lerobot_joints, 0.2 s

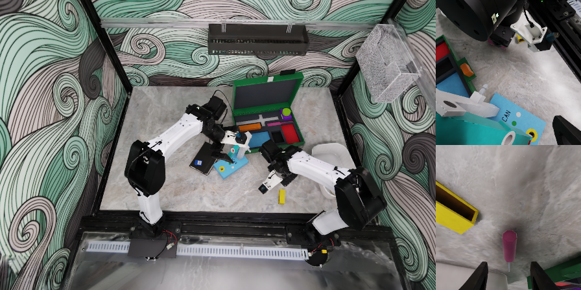R joints 36 87 51 -52 19 -94, 230 -203 52, 21 -25 -95, 76 65 0, 46. L joints -32 106 90 -60 42 77, 276 0 174, -18 -66 -72, -92 38 -12, 91. Camera -159 45 956, 50 3 -86, 3 -100 -1
{"right_j1.pos": 35.8, "right_j2.pos": 87.5, "right_j3.pos": 50.5, "right_j4.pos": -51.9, "right_j5.pos": 18.6, "right_j6.pos": -94.4, "right_grip.pos": 49, "left_j1.pos": -31.7, "left_j2.pos": 105.8, "left_j3.pos": 90.3, "left_j4.pos": -59.6, "left_j5.pos": 41.5, "left_j6.pos": 77.5, "left_grip.pos": 99}

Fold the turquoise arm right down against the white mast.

{"right_j1.pos": 35.8, "right_j2.pos": 87.5, "right_j3.pos": 50.5, "right_j4.pos": -51.9, "right_j5.pos": 18.6, "right_j6.pos": -94.4, "right_grip.pos": 48, "left_j1.pos": -32.9, "left_j2.pos": 106.0, "left_j3.pos": 88.9, "left_j4.pos": -59.5, "left_j5.pos": 42.3, "left_j6.pos": 76.9, "left_grip.pos": 100}
